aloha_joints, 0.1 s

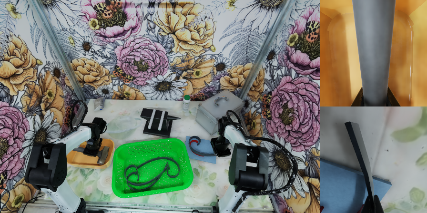R joints -9 101 69 -58 -1 69, 305 -353 51, 0 1 -100, -98 -19 0, 4. L joints -5 100 64 -54 -18 -90, 305 331 44, 3 32 -95, 100 -8 1, 26. Camera -117 -58 877, 68 2 -73, 2 -100 -1
[-0.087, 1.741, 1.121, -0.950, -0.322, -1.575, 0.28, -0.159, 1.770, 1.210, -1.020, -0.021, 1.212, 0.04]

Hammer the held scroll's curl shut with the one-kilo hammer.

[-0.087, 1.747, 1.118, -0.953, -0.319, -1.575, 0.55, -0.159, 1.771, 1.209, -1.019, -0.021, 1.214, 0.00]
